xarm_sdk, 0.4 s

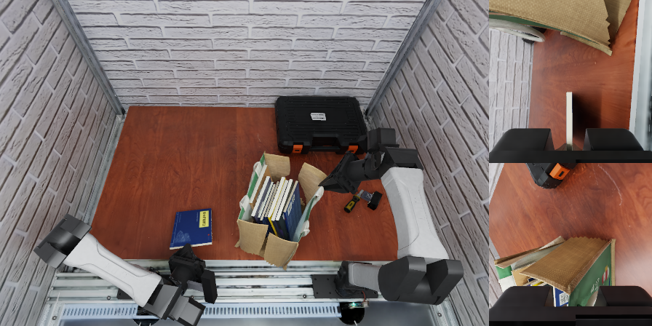R 244 -221 232, 34 45 -83, -47 -68 -56, 11. L 98 189 106, 81 -34 -48, -53 -6 -85, 6. Camera -118 25 928, 54 -1 -84, -1 -100 1
right.set_servo_cartesian([243.8, -220.6, 231.7, -145.6, -0.8, -35.3])
right.set_gripper_position(131)
left.set_servo_cartesian([98.2, 188.8, 106.3, -119.6, -13.1, -105.1])
left.set_gripper_position(69)

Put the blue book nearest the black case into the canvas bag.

right.set_servo_cartesian([244.8, -220.9, 229.8, -146.3, 0.1, -36.3])
right.set_gripper_position(0)
left.set_servo_cartesian([102.1, 190.1, 127.5, -118.6, -15.7, -103.9])
left.set_gripper_position(0)
